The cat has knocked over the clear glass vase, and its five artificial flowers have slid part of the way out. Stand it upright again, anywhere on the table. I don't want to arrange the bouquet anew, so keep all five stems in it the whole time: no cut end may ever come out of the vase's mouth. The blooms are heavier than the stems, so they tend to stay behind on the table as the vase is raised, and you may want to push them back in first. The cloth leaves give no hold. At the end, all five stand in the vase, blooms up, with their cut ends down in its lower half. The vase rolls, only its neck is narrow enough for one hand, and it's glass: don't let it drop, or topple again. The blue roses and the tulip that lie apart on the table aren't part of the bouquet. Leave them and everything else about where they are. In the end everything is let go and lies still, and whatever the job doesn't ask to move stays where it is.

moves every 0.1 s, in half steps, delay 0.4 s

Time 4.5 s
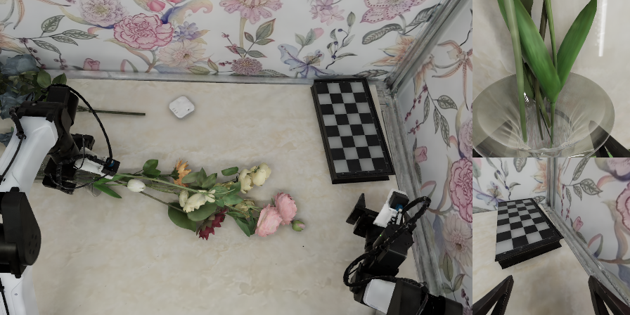C563 R607730336533532589594498466095 L424739351500600497482497402094

L501510502
L500508500
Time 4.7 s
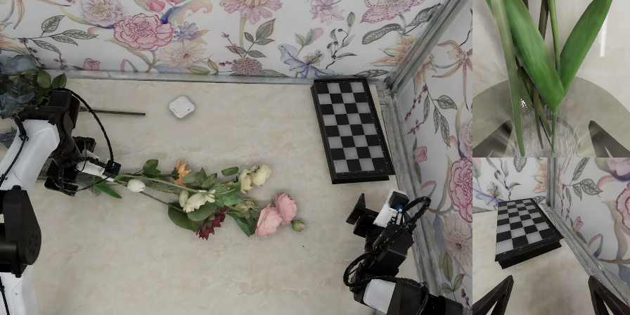C563 R607730336533532589594498466095 L424742351500600498482498402094

L502508499
L501508497
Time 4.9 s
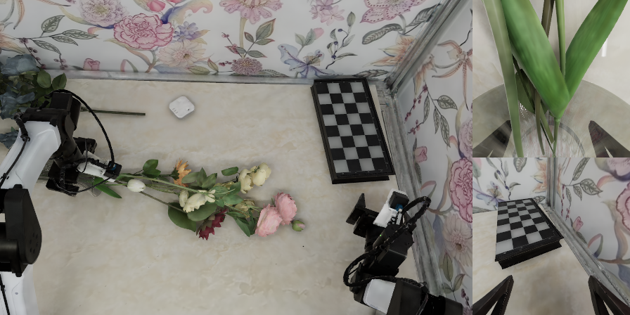C563 R607730336533532589594498466095 L424743352500600499482499402094

L501508497
L501506497
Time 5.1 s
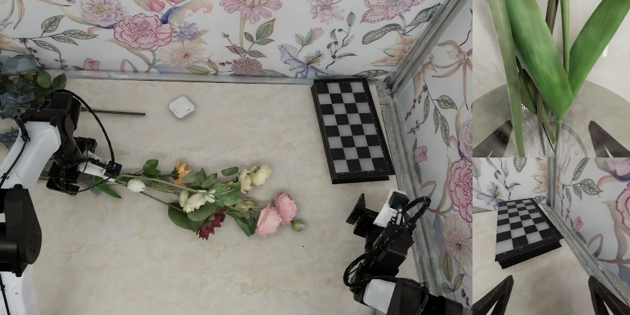C563 R607730336533532589594498466095 L424743352500600499482499402094

hold
hold
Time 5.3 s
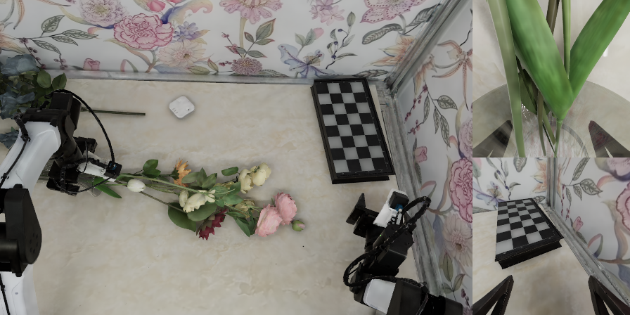C563 R607730336533532589594498466095 L424743352500600499482499402094

hold
L500500500500500500460
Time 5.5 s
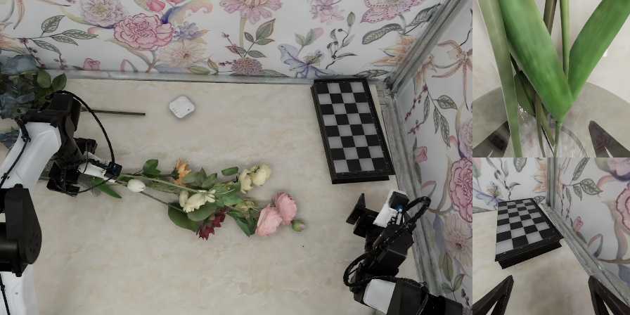C563 R607730336533532589594498466095 L424744352500600499482499402094

L500500500500500500460
L500500500500500500460
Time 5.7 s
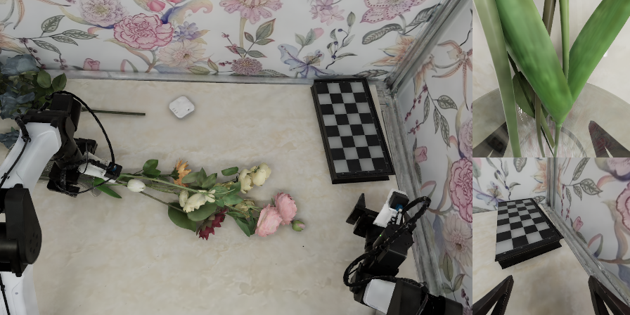C563 R607730336533532589594498466095 L424744352500600499482499402094

L500500500500500500460
L500500500500500500460
